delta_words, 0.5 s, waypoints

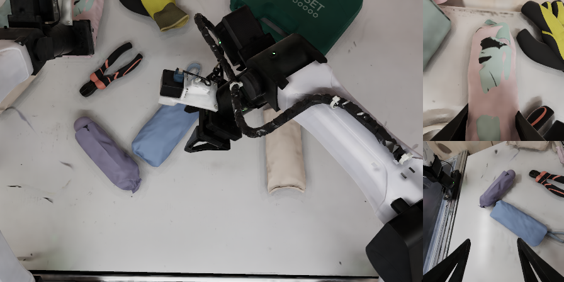R -34 600 154, -67 71 -24, -1 32 95, 76. L -283 704 386, 8 84 54, 100 -7 -4, 50. Camera 737, 0 98 21, 100 0 0

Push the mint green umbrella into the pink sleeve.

R open 1 L left 8 down 7 away 15 tipaway 4 ccw 2 tipleft 3 close 39
